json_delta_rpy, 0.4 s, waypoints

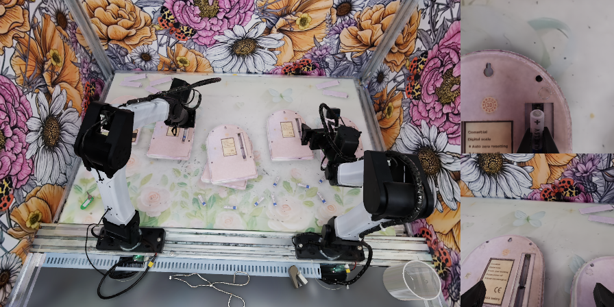R 388 -289 115, 94 18 -30, 18 -98 -5, 93. L 434 185 54, 46 -3 -89, -7 -100 0, 9. Camera -167 -12 842, 51 2 -86, 4 -100 0

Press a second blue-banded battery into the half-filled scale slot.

{"right": {"position": {"x": 0.1, "y": 0.2, "z": 0.2}}, "left": {"position": {"x": -10.0, "y": -0.4, "z": -4.0}, "rotation": {"roll": -0.2, "pitch": 0.7, "yaw": 0.1}, "grip": 0.00}}
